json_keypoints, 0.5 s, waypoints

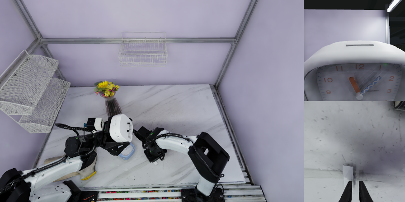R 188 -82 26, 1 -1 -100, 51 -86 2, 9. L 157 27 376, -1 -89 45, -100 1 0, 90. Camera -119 -52 889, 63 -2 -78, -2 -100 1
{"right": {"points": [186.1, -80.6, 146.4, 180.2, -69.8, 26.2, 194.8, -94.7, 26.7]}, "left": {"points": [157.8, 134.0, 322.0, 101.8, 27.1, 375.6, 211.7, 26.2, 375.8]}}

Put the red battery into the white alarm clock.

{"right": {"points": [222.3, -145.8, 186.9, 216.2, -118.9, 68.5, 246.6, -143.8, 67.8]}, "left": {"points": [157.6, 134.1, 321.7, 122.2, 27.1, 375.4, 190.9, 26.5, 375.5]}}
